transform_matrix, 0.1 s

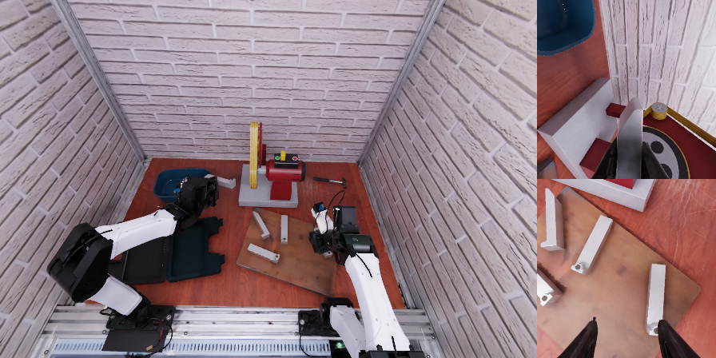R 236 -270 157, 51 20 -84, 37 -93 0, 52. L 426 115 200, 92 -15 -36, 36 -3 93, 19. Camera -132 -80 887, 65 -1 -76, 2 -100 3
right matrix: 0.777 0.372 0.508 0.236 0.313 -0.928 0.200 -0.270 0.546 0.004 -0.838 0.157; gripper: 0.052
left matrix: 0.157 0.356 0.921 0.426 0.987 -0.035 -0.154 0.115 -0.023 0.934 -0.356 0.200; gripper: 0.019

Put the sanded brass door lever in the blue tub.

right matrix: 0.779 0.331 0.532 0.234 0.274 -0.943 0.186 -0.299 0.564 0.001 -0.826 0.128
left matrix: 0.120 0.544 0.830 0.443 0.993 -0.082 -0.090 0.147 0.019 0.835 -0.550 0.172; gripper: 0.000
